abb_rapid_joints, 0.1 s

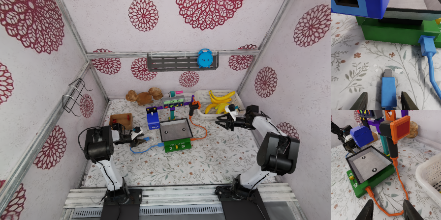R joints -19 96 66 -45 -70 -61, 360 -262 193, 40 85 -34, 86 -47 -18, 39. L joints 12 113 49 -12 61 75, 346 224 30, 29 -84 -46, -95 -31 -2, 45. Camera -121 67 881, 64 -1 -77, -3 -100 -2
T_ROB_R: MoveAbsJ [-19.4,96.2,66.5,-44.6,-69.7,-60.7], vmax, fine, tool0;
T_ROB_R: g_MoveTo 38.7;
T_ROB_L: MoveAbsJ [11.9,112.8,49.3,-12.5,61.1,74.5], vmax, fine, tool0;
T_ROB_L: g_MoveTo 45.1;

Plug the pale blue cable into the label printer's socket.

T_ROB_R: g_MoveTo 39.9;
T_ROB_L: MoveAbsJ [10.2,114.0,47.5,-7.2,60.2,71.7], vmax, fine, tool0;
T_ROB_L: g_MoveTo 44.0;
